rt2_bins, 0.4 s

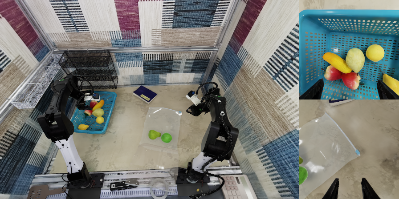R 363 -345 156, 42 44 -79, 60 -79 -13, 36. L 444 324 165, 17 -29 -94, -98 3 -19, 85. Camera -110 -75 883, 62 -1 -79, -4 -100 -2

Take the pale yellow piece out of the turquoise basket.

0 128 128 128 128 128 128 155 134 136 114 127 128 127 18
